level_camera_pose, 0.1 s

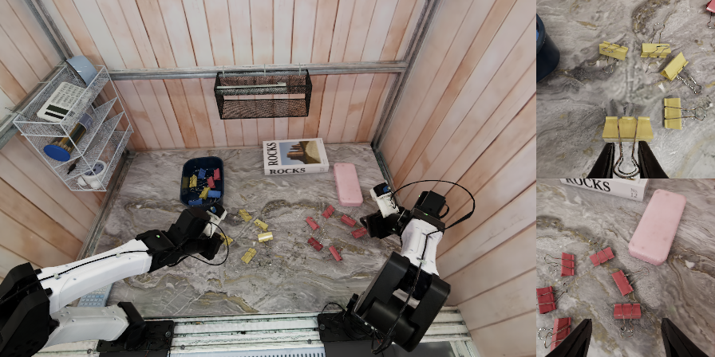R 315 722 434, -28 71 65, 93 2 38, 62. L -170 755 380, 36 78 51, 84 -4 -55, 20. Camera 857, -1 77 64, 100 2 0
R579681358472571565593502538062 L457689345536578551584496445020

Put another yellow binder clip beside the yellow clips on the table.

L460693340540574554581500441007
